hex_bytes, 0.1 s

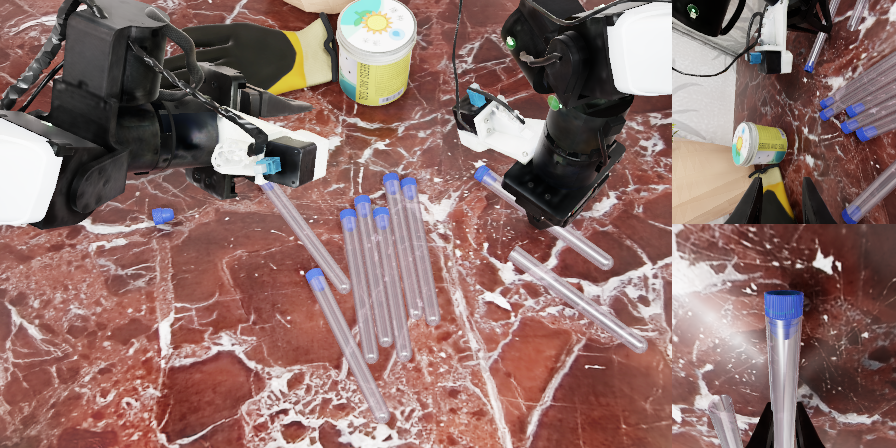R 205 682 414, 1 100 1, 68 -2 74, 14. L -35 580 443, 78 47 42, -11 76 -64, 29. Camera 708, 0 86 51, 100 0 0

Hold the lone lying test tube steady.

7FD7FE7FA800800800FFF7A282679B78079D75CAEE
